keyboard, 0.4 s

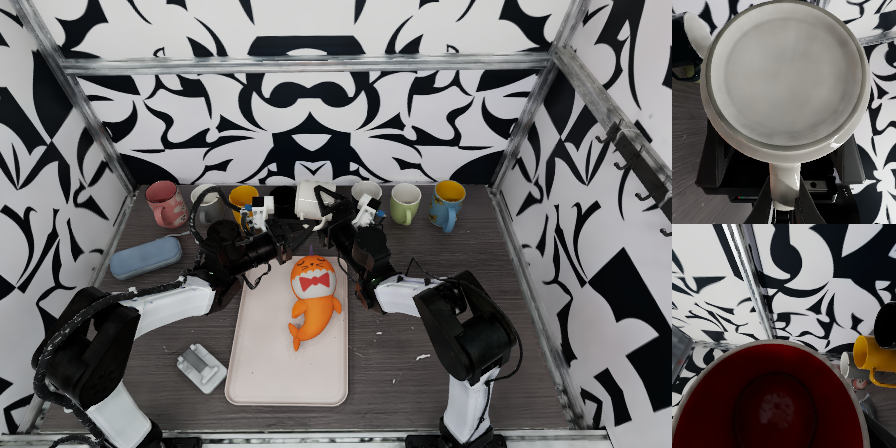R -37 646 573, -56 -16 81, -6 99 15, 93. L -55 651 510, 86 -1 50, 8 -98 -16, 14. Camera 897, 0 78 62, 100 0 0

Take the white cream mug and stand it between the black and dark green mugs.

R> r1 w2 x29 L> f1 x14
